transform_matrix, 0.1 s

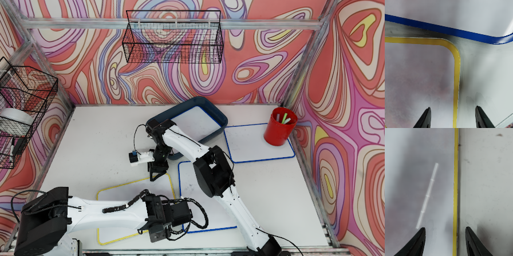R 315 91 40, -35 41 -84, 93 28 -25, 51. L 116 45 32, 23 9 -97, -93 -27 -24, 52. Camera -120 -74 868, 63 0 -77, -1 -100 0
right matrix: -0.131 0.929 -0.347 0.315 0.867 0.277 0.413 0.091 0.480 -0.246 -0.842 0.040; gripper: 0.051
left matrix: 0.286 -0.931 0.226 0.116 -0.958 -0.272 0.093 0.045 -0.025 -0.243 -0.970 0.032; gripper: 0.052

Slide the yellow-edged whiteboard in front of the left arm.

right matrix: -0.119 0.929 -0.352 0.312 0.889 0.257 0.379 0.089 0.442 -0.267 -0.856 0.007
left matrix: 0.288 -0.932 0.220 0.118 -0.957 -0.274 0.093 0.045 -0.027 -0.238 -0.971 0.011
